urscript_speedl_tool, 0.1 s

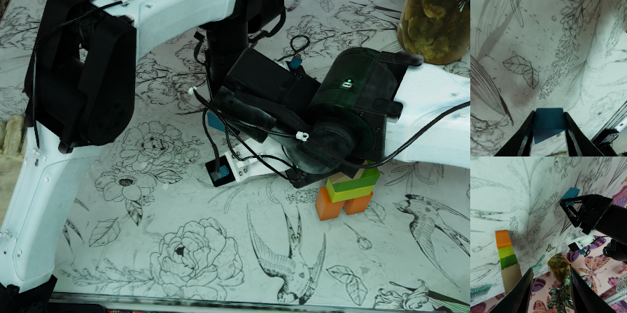R 81 507 351, 4 80 60, -39 -54 74, 51. L -4 627 461, 5 98 -21, 17 -22 -96, 42. Camera 689, 0 85 53, 100 0 0

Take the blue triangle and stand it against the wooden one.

speedl(in_tool([0.108, -0.049, 0.039, -1.00, -0.16, -0.29]), a=5) # right
rq_move(121) # right
speedl(in_tool([0.050, 0.040, -0.063, -0.48, 0.26, -1.21]), a=5) # left
rq_move(177) # left
